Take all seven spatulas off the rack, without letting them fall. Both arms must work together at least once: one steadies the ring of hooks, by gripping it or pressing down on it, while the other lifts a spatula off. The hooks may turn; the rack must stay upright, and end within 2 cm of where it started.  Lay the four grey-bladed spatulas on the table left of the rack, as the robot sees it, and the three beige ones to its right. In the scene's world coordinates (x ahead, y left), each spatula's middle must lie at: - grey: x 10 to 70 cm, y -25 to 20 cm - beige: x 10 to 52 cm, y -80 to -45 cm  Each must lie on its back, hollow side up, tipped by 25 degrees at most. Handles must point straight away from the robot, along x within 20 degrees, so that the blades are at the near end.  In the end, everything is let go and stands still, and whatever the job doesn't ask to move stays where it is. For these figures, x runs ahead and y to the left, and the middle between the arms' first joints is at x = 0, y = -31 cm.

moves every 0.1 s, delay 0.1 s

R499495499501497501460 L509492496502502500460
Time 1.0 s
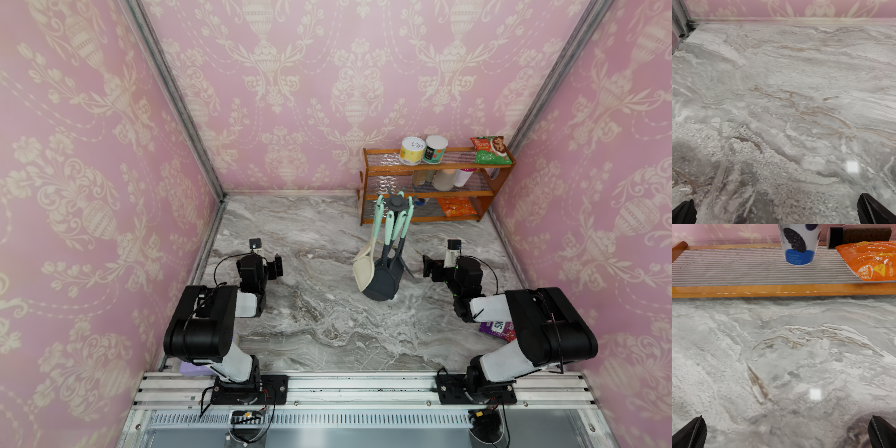C551 R589706381492540591600503507094 L440709381486545588599504513093

R498491498502493501460 L517485493505505500460
R495483496504490502460 L527478488507507499475
R493475493505488502478 L533471486508507499500
R490472491506486502487 L536470485508507499500
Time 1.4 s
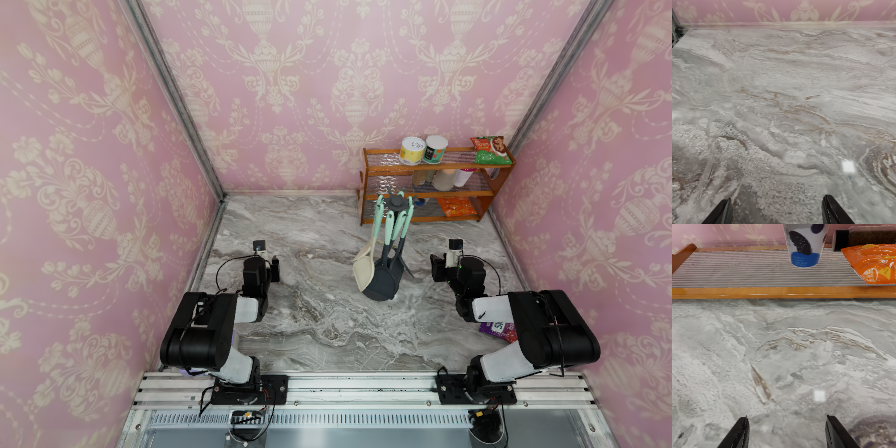C551 R589704380488539591599505511039 L445706378491542590600503508052

R491481492504488501500 L523479489505503499500
R490483490502488501500 L521484487503502499500
R488481487502487501500 L522486485502502499500
R487471485503485502500 L530481481503504498500
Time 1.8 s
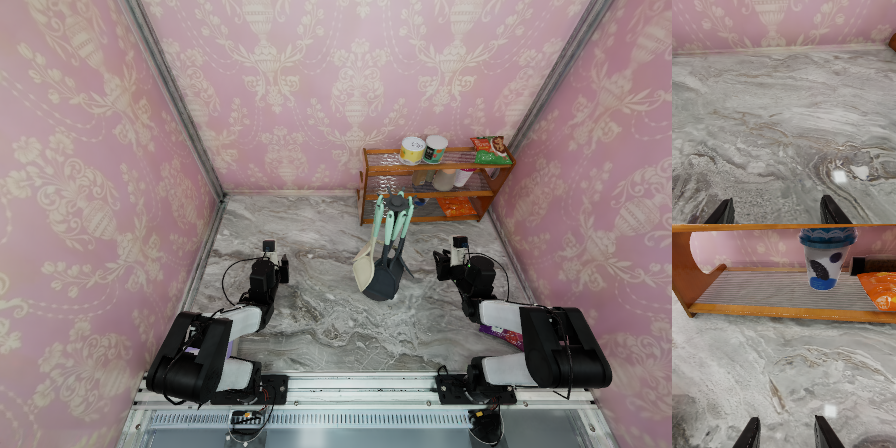C551 R587697378477534591597506522032 L456699375499536593600503500051

R489476489503488502500 L520484486503502498500
R488477488503488502500 L518486486503501498500
R487475488503487502500 L520488484502502499500
R487465486505486502500 L529483481503504499500
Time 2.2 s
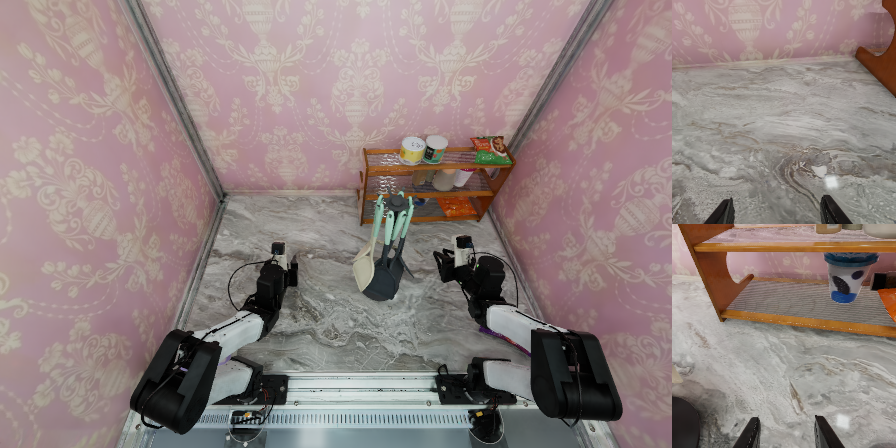C551 R585690374467530589594508532032 L465693370505533594600502494051

R490468491505488501500 L519484486503502499500
R488469490505488501500 L517483487503501498500
R487471487503487502500 L520482486503501498500
R486466483504485502500 L529475483504503498500
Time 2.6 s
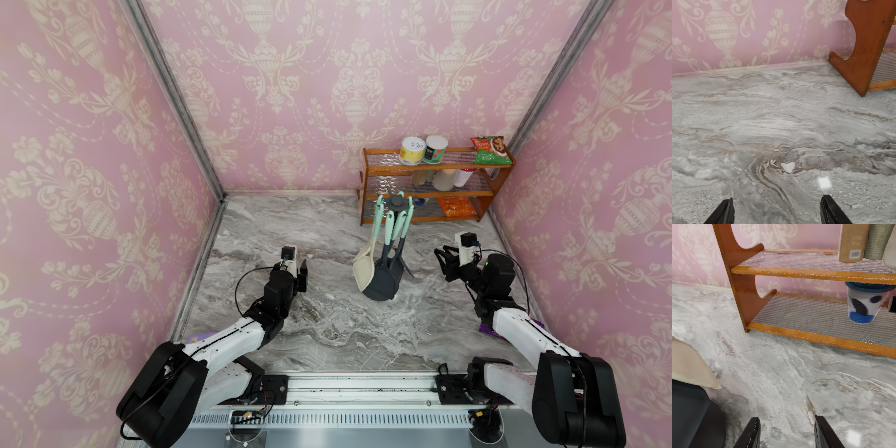C551 R582682371457526587590509542032 L474690365511530595599502488051

R489469487505488501500 L520476489504502497500
R489469486505488501500 L518473491505501497500
R487471484504487502500 L520472489505501497500
R487464481505486502500 L530468484505503497500
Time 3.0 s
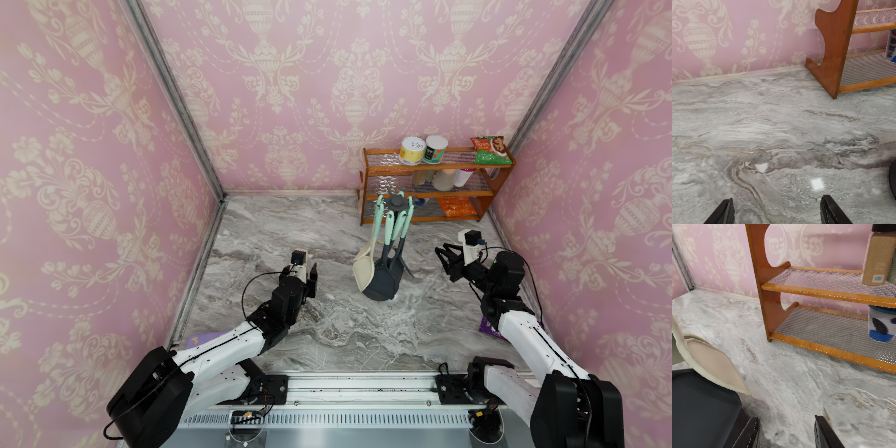C551 R579674367448521582585509552032 L482686360517528594598502481051

R489468485505488502500 L521471490505502496500
R489468484505488502500 L518471490505500496500
R488469482504487502500 L519472488505501496500
R487464479505485502500 L529467483505503496500
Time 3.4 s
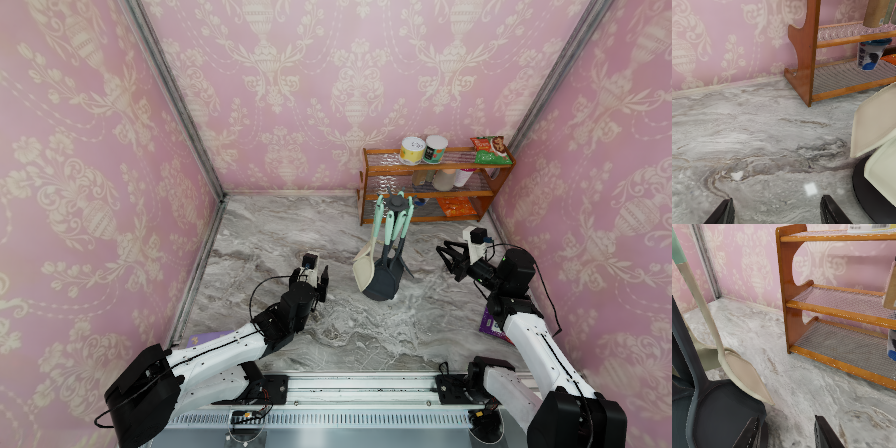C551 R577666364439517577579509561032 L491680355523525594597503475051

R489468483505488501500 L520470489505502496500
R489469482505488501500 L518471490504501496500
R488469480504487502500 L521474488504501497500
R487463477505486502500 L529470483505504496500
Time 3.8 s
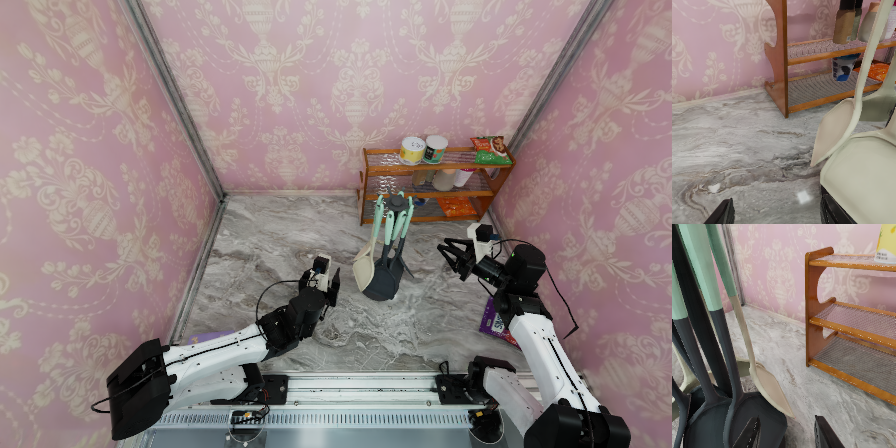C551 R574657359430512571572507569032 L500673350530521593595502469051

R490469481505489501500 L522475488504502496500
R489470481505488502500 L519475489504501496500
R489472482504488502500 L522472487504502496500
R489468481504487502500 L530468483505504496500
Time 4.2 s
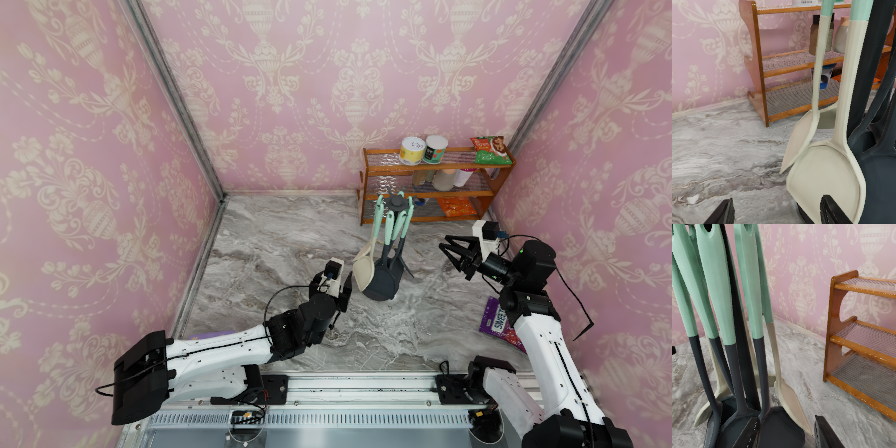C551 R571649355423508563564505577032 L508669345535518592593502464051

R491472484503490502500 L522472488504503496500
R491472484503489502500 L523471488505503497500
R490473484502487503500 L528467485506505497500
R491476487502489503500 L527468486506505496500
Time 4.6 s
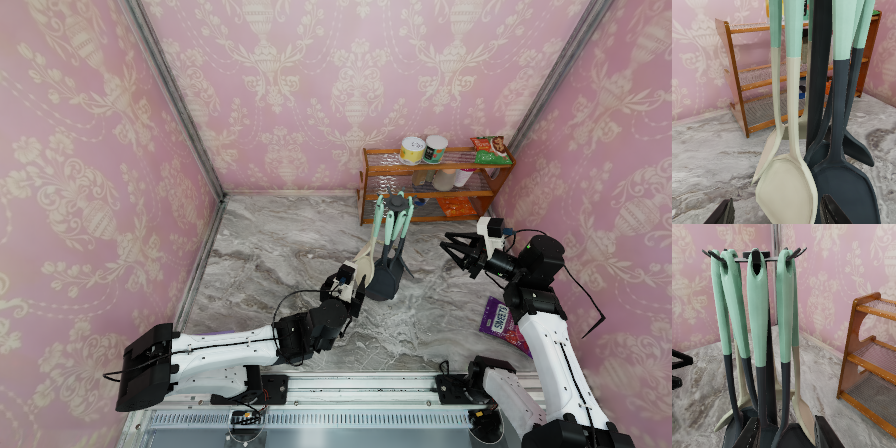C551 R568641351417504555555502583032 L517663340541515590591502458051

R493481491501491502500 L519472492505504496500
R495487493501494501500 L509477498504501496500
R496487495502495501500 L508478499504501496500
R496488495502495501500 L508478499504501495500
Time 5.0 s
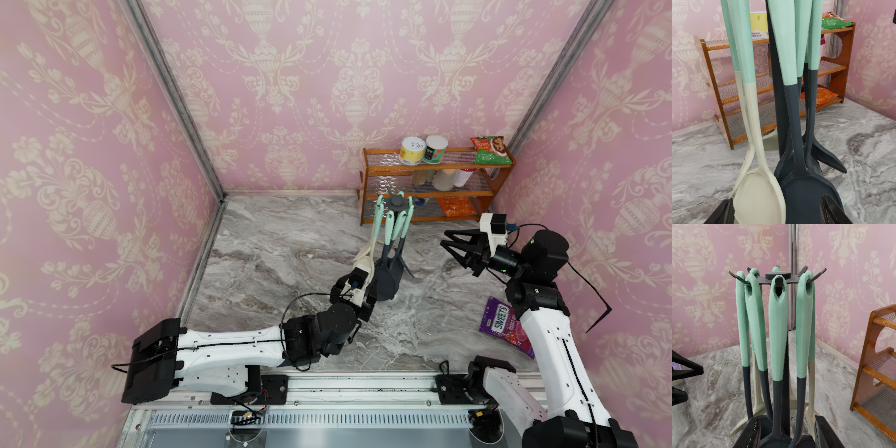C551 R567638350413502549549502587032 L523659337546512588589503454051

R497488495502496501500 L508480499504502495500
R497489496502497501500 L507481499503501495500
R498489496502498500500 L506482499502501495500
R498490496 L505483499502501496500
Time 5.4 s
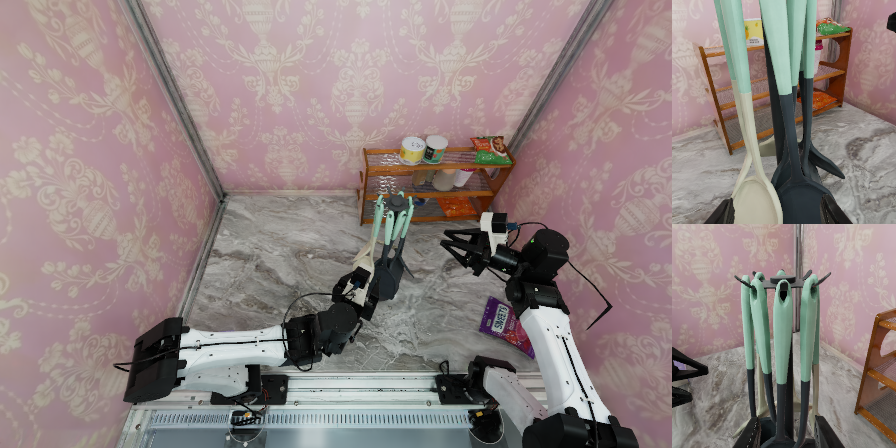C551 R567637350412501547547502588032 L524657337546510588588504453051

R498491496 L504484499502501496500
R499493497 L504486498502501496500
R499495497 L504486498502501496500
R499497498 L503487499501501496500
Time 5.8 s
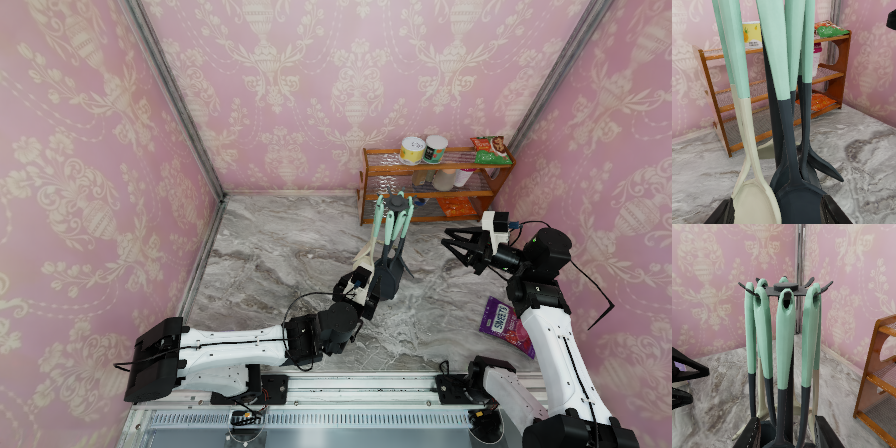C551 R566635349411501547547500589032 L525656336547509588588503453051

L502491500
L501496500
hold
hold
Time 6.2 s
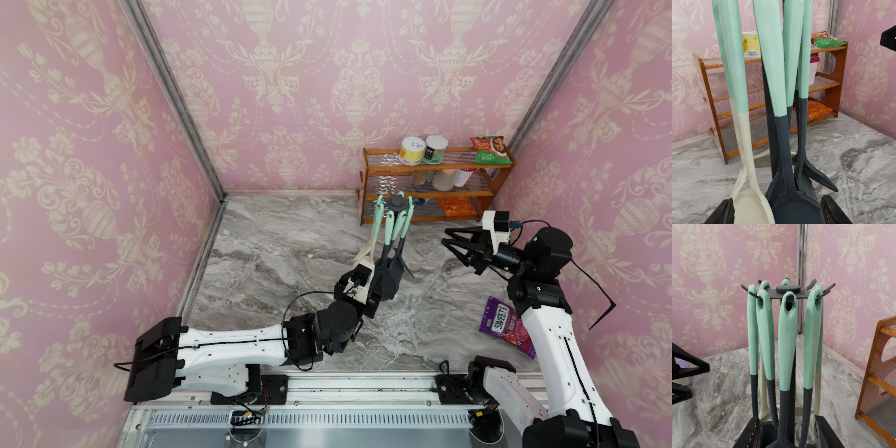C551 R566635349411501546546501589032 L525653336547507588588501453051

hold
hold
R493487504501499500492 L506501509499500499481
R486475509501499500492 L513500519498499497481
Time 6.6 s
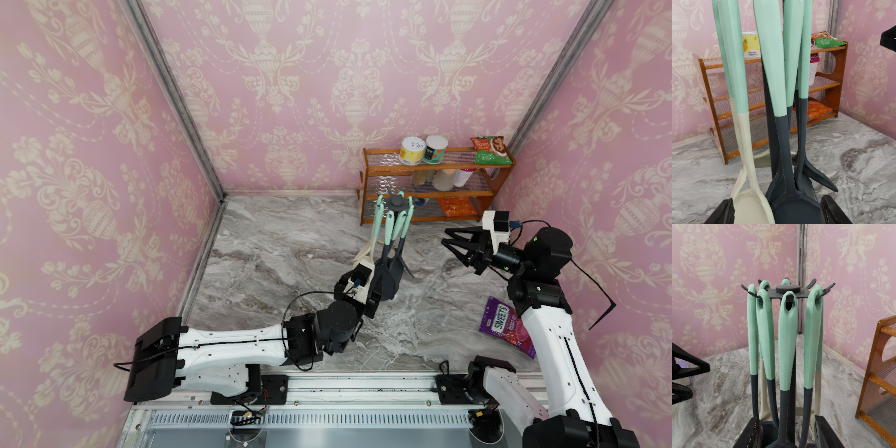C551 R566635349411501546546501589030 L526653336547507588588501453046

R483470513 L517500523497499496490
R481476519 L517499526496499494500
R481487522496504501500 L515497523496500493500
R482493523495505501500 L514496521496500493500
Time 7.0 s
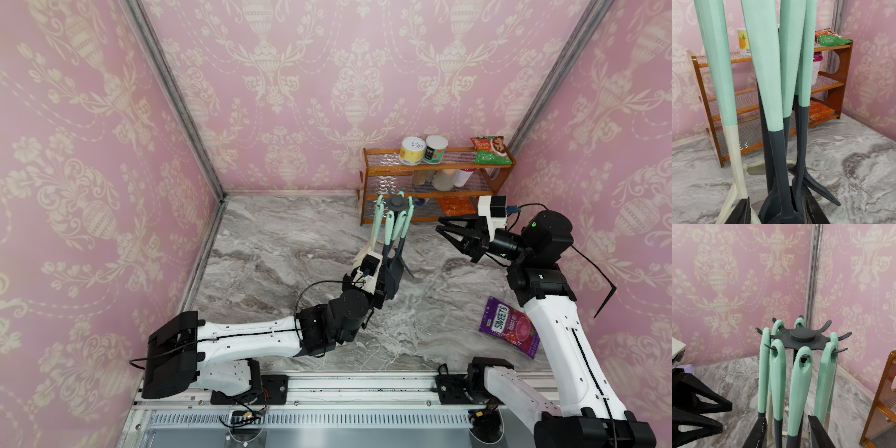C551 R559624350409499540540497591024 L531654343546508589589499454032

R486495522496506501500 L512497518497500494500
R491495520497506500500 L510499514497500495500
R492498517497505500500 L507500513498500496500
R493501515498505500500 L505500511498500497500
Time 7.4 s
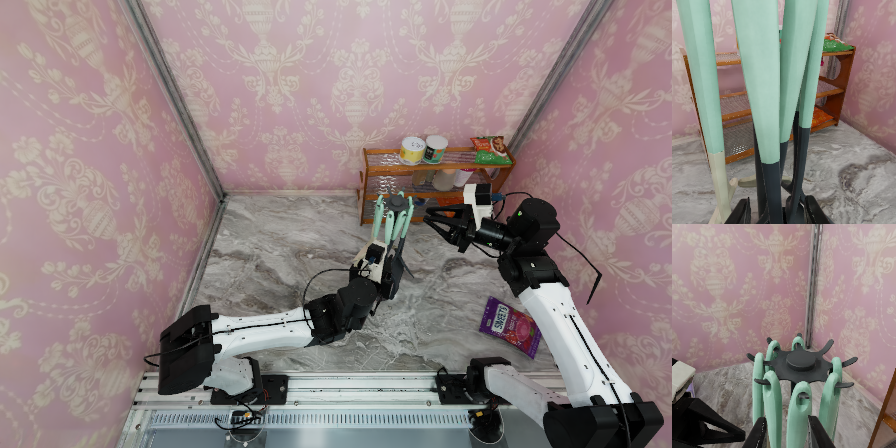C551 R553621354409500541541499591024 L534653348546509589589494455032

R493504513498504500500 L503500511
R494504513498504500500 L503499510
R494503513499504500500 L503500510
R494501512499503500500 L504501510
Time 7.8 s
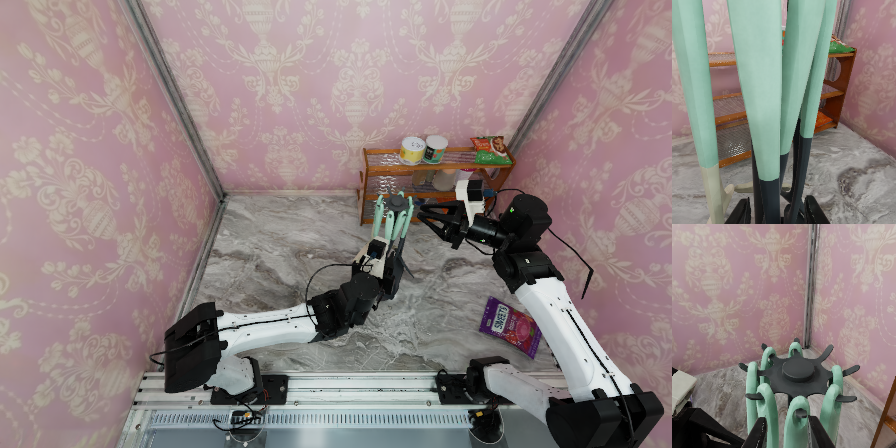C551 R550621356409501542542500591024 L536653351546509589589492455032

R495501511500503500500 L503501509
R497500509500503500500 L502501507
R499501508500503501500 L500500505
R501500507 L500500504
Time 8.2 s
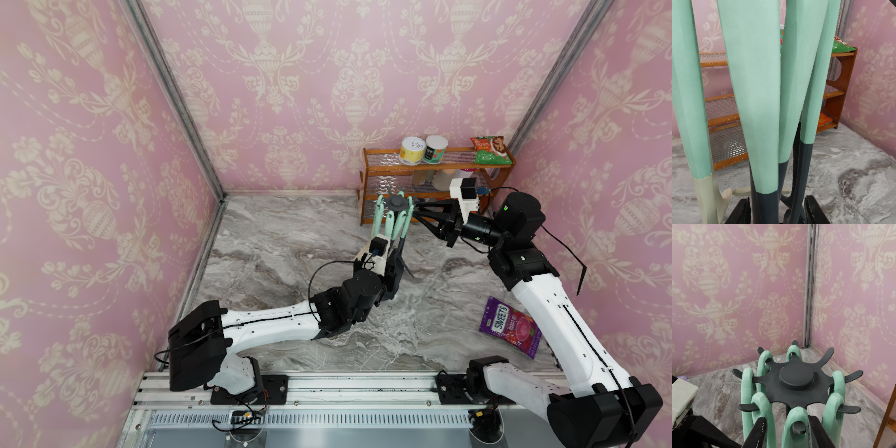C551 R548622357409502542542501591024 L537653352546509588589493455032

R501500507 L500500504
R501500506 L499500504
R501500506 L499500504
R501500505 L500500502
